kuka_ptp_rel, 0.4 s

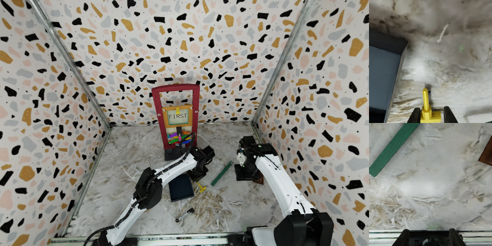R joints 2 82 73 -81 0 2, 235 -297 164, 0 0 -100, -1 -100 0, 42. L joints -52 145 131 -75 5 -86, 290 -93 41, -6 -8 -100, 55 -83 3, 24. Camera -43 -27 865, 68 0 -73, -2 -100 -2

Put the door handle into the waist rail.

R: GRIP(43.2)
L: PTP_REL {A1 0.02, A2 0.15, A3 0.28, A4 -0.24, A5 -0.21, A6 0.16}
L: GRIP(24.7)
